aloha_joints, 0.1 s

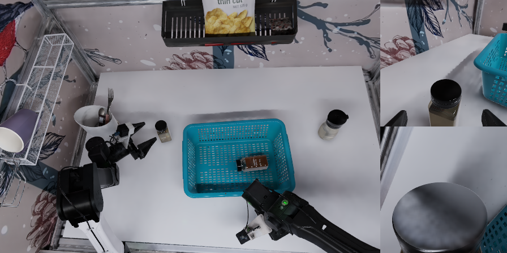R joints 50 79 55 -63 5 -72, 159 -139 92, 8 -1 -100, 85 52 6, 43. L joints 17 117 45 64 66 7, 437 273 113, 64 -76 -8, -76 -65 0, 71. Camera -1 -2 1057, 44 12 -89, 6 -99 -10
[0.304, 2.043, 0.779, 1.126, 1.147, 0.127, 0.82, 0.872, 1.377, 0.968, -1.102, 0.087, -1.262, 0.50]

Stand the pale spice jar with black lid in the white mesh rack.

[0.252, 2.140, 0.795, 1.344, 1.076, 0.009, 0.81, 0.823, 1.311, 0.989, -1.139, -0.029, -1.309, 0.00]
